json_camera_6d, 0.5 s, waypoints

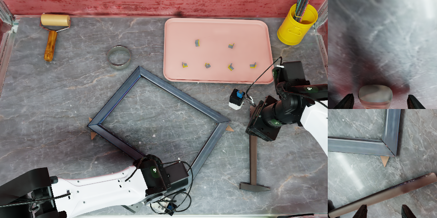R 247 45 781, -23 27 94, 50 -79 35, 36. L -88 221 793, -26 24 93, -50 80 -34, 61. Camera 836, 1 -40 -92
{"right": {"position": [0.247, 0.045, 0.781], "rotation": [-0.832, -0.552, -0.048, 0.504, -0.790, 0.350], "gripper": 0.036}, "left": {"position": [-0.088, 0.221, 0.793], "rotation": [0.827, 0.555, 0.086, -0.498, 0.796, -0.345], "gripper": 0.061}}

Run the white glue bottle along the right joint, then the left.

{"right": {"position": [0.246, 0.045, 0.782], "rotation": [-0.832, -0.553, -0.045, 0.505, -0.789, 0.351], "gripper": 0.036}, "left": {"position": [-0.086, 0.218, 0.797], "rotation": [0.832, 0.548, 0.084, -0.492, 0.799, -0.347], "gripper": 0.062}}
